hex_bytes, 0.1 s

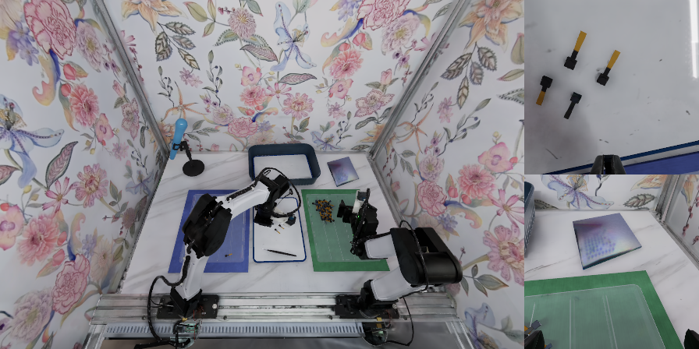R 398 783 503, 21 30 93, 98 -9 -19, 94. L 22 814 430, 0 100 1, -28 1 -96, 6. Camera 873, 1 76 64, 100 -1 0

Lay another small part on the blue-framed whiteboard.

8008008008008008000008287E28398028028DDFAF
